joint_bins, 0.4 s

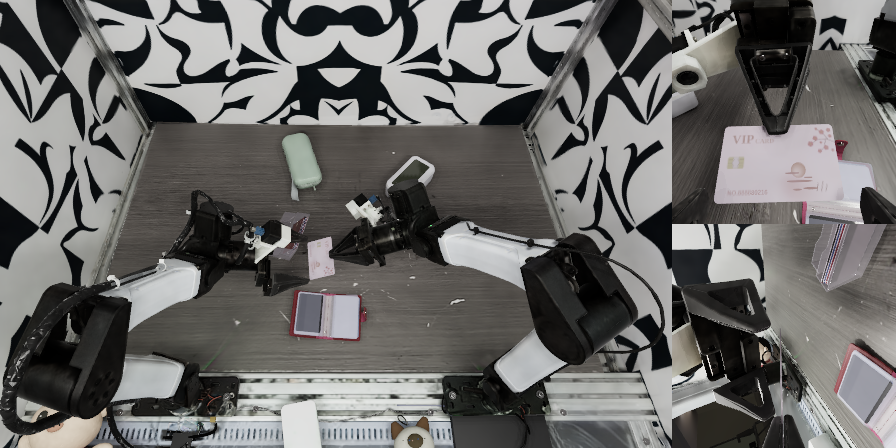R joints 31 95 50 0 -57 52, 249 11 146, -10 92 -38, 2 -38 -93, 0. L joints -14 80 30 13 64 36, 239 80 141, 7 -96 -27, -100 -7 1, 90. Camera -93 18 839, 51 -1 -86, 0 -100 1

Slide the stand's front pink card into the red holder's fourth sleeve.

128 128 128 128 128 128 0 124 130 127 136 125 123 255
